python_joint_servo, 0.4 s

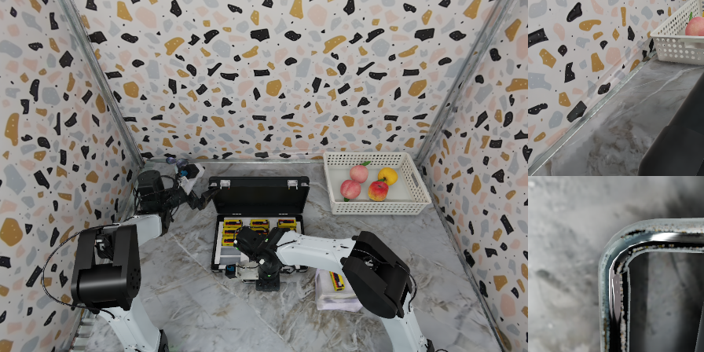R joints 57 121 86 -49 -1 -33, 226 46 16, 4 9 -100, 100 1 4, 10. L joints 6 103 55 34 53 26, 470 219 198, 67 -73 -13, -73 -63 -26, 82. Camera -126 47 873, 67 0 -74, 1 -100 0
right.servo_j([0.987, 2.115, 1.508, -0.864, -0.024, -0.583])
right.gripper.move(0.010)
left.servo_j([0.100, 1.798, 0.965, 0.599, 0.922, 0.451])
left.gripper.move(0.082)

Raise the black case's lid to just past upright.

right.servo_j([0.995, 2.095, 1.476, -0.831, -0.024, -0.575])
right.gripper.move(0.000)
left.servo_j([0.081, 2.067, 1.280, 0.520, 0.915, 0.061])
left.gripper.move(0.080)
